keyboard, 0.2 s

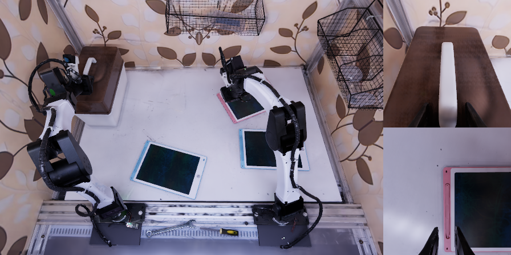R 147 828 616, -14 93 33, 93 1 37, 17. L -437 685 612, 6 49 87, 100 -3 -5, 40. Camera 917, -2 87 49, 100 2 0

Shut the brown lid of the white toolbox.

R> x1 L> a2 r21 s21
